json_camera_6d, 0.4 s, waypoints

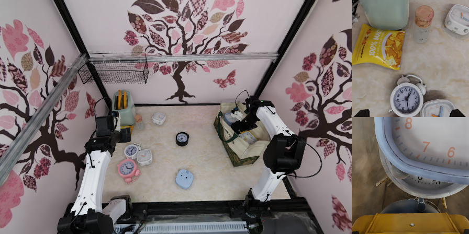R 375 84 883, -10 54 83, 92 -27 29, 90. L -278 84 767, -6 -6 100, 100 -7 5, 70. Camera 891, -1 -64 -77
{"right": {"position": [0.375, 0.084, 0.883], "rotation": [-0.381, -0.794, 0.474, 0.919, -0.271, 0.285], "gripper": 0.090}, "left": {"position": [-0.278, 0.084, 0.767], "rotation": [-0.065, -0.996, -0.067, 0.996, -0.069, 0.051], "gripper": 0.070}}

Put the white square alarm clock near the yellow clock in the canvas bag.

{"right": {"position": [0.369, 0.037, 0.836], "rotation": [-0.383, -0.797, 0.467, 0.918, -0.273, 0.288], "gripper": 0.086}, "left": {"position": [-0.278, 0.083, 0.767], "rotation": [-0.064, -0.995, -0.071, 0.997, -0.068, 0.046], "gripper": 0.070}}
